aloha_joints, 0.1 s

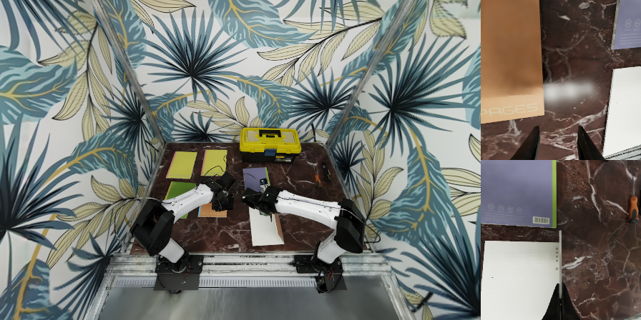R joints 59 93 71 -68 36 50, 228 -108 130, 49 -29 -83, 7 -93 36, 2. L joints -38 88 58 -46 7 -40, 232 101 69, 9 -23 -97, 1 -97 24, 40. Camera -137 46 906, 63 -1 -78, 0 -100 1
[-0.656, 1.539, 1.009, -0.810, 0.122, -0.697, 0.42, 1.038, 1.616, 1.237, -1.195, 0.622, 0.879, 0.02]

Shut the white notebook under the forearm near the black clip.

[-0.407, 1.364, 0.913, -0.863, 0.146, -0.419, 0.54, 1.103, 1.843, 1.431, -1.309, 0.701, 1.042, 0.00]
